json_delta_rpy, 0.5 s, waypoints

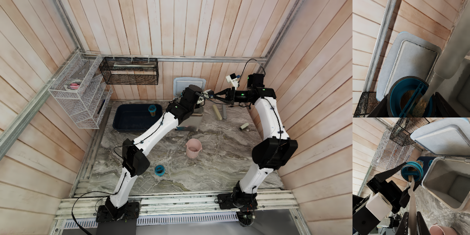R 431 -218 357, 38 88 -29, 40 -44 -81, 9. L 482 -110 331, 88 -33 -33, -44 -34 -83, 56. Camera -92 52 865, 61 -8 -79, -9 -100 3

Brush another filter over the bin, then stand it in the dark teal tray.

{"right": {"position": {"x": 3.2, "y": -3.8, "z": -5.0}, "rotation": {"roll": -0.7, "pitch": 3.8, "yaw": -2.8}, "grip": 0.00}, "left": {"position": {"x": 19.0, "y": 35.3, "z": -22.5}, "rotation": {"roll": 2.8, "pitch": 5.0, "yaw": 1.7}, "grip": 0.17}}
